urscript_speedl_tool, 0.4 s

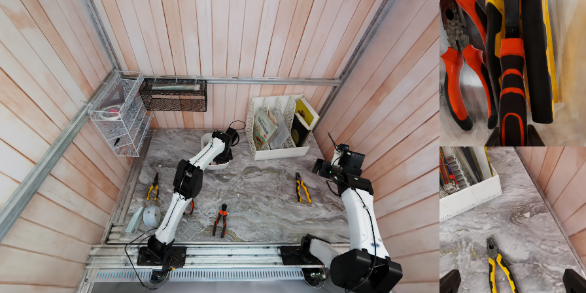R 487 667 427, 27 68 68, 93 0 -37, 89. L 20 832 571, -4 98 21, 99 1 14, 20. Camera 892, 1 78 63, 100 -1 0

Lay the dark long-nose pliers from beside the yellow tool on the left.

speedl(in_tool([0.000, 0.000, 0.000, 0.00, 0.00, 0.00]), a=5) # right
rq_move(0) # right
speedl(in_tool([0.053, -0.011, -0.185, -0.09, 0.30, -0.04]), a=5) # left
rq_move(255) # left
